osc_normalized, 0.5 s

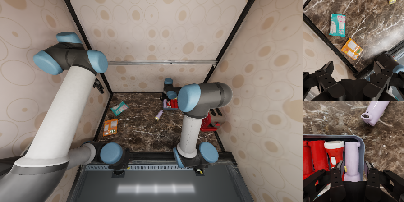R 537 -104 75, 0 0 -100, 6 100 0, 42. L 319 396 468, 0 0 -100, -65 -76 0, 85. Camera -127 56 884, 64 -1 -77, -1 -100 0

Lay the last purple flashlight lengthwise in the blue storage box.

[-0.002, 0.005, 0.036, 0.000, 0.000, 0.000, -0.33, 0.000, 0.000, 0.000, 0.000, 0.000, 0.000, -1.00]
